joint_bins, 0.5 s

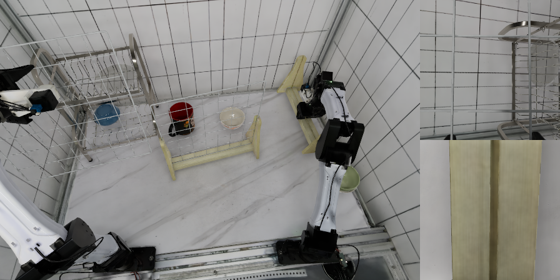R joints -14 146 134 -62 -8 -18, 545 -422 46, 29 5 -96, 9 -100 -3, 47. L joints 39 81 126 -69 54 102, 295 374 529, 93 -28 -24, -27 -6 -96, 52. Camera -100 0 864, 55 0 -83, -4 -100 -3

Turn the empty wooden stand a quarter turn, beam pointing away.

128 126 109 143 128 127 4 128 128 128 128 128 128 34
